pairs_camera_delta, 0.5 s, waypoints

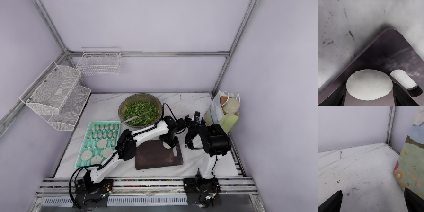R 262 83 959, 32 -59 74, 95 23 -22, 93. L 62 249 890, 0 64 77, 77 50 -41, 65. Camera 876, 0 -64 -77

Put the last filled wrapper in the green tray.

R: position x=+0 y=+0 z=+0 rotation rx=+0.1 ry=+0.0 rz=+0.1 | L: position x=-8 y=-13 z=-23 rotation rx=-0.2 ry=-0.3 rz=+0.2 grip=-3
